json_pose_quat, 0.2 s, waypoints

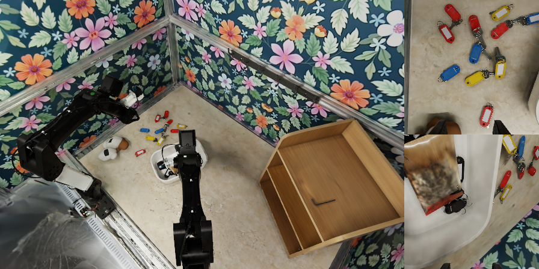R 370 115 158, 35 49 -80, 28 75 59, 34. L 327 381 213, 50 0 -87, 0 -100 0, 35. Camera 60 -259 1010, 41 37 -83, 67 -74 0
{"right": {"position": [0.370, 0.115, 0.158], "rotation": [0.129, 0.192, 0.928, 0.293], "gripper": 0.034}, "left": {"position": [0.327, 0.381, 0.213], "rotation": [0.002, -0.967, 0.000, -0.256], "gripper": 0.035}}

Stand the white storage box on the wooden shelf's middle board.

{"right": {"position": [0.341, 0.094, 0.124], "rotation": [0.020, 0.178, 0.969, 0.168], "gripper": 0.041}, "left": {"rotation": [0.002, -0.966, 0.001, -0.257]}}
